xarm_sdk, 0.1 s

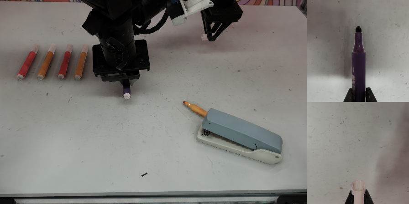R 395 -150 89, 11 1 -99, 99 13 11, 14. L 275 47 48, 30 -5 -95, 9 -99 8, 14. Camera -142 9 411, 70 -4 -71, -2 -100 3
right.set_servo_cartesian([395.2, -150.4, 89.3, 173.9, 0.5, 97.3])
right.set_gripper_position(130)
left.set_servo_cartesian([274.9, 46.8, 47.6, 175.0, -17.3, 6.9])
left.set_gripper_position(133)

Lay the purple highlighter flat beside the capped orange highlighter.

right.set_servo_cartesian([397.1, -136.0, 90.7, 167.3, 0.5, 101.8])
right.set_gripper_position(0)
left.set_servo_cartesian([285.9, 37.5, 73.9, 165.5, -18.9, -5.3])
left.set_gripper_position(0)
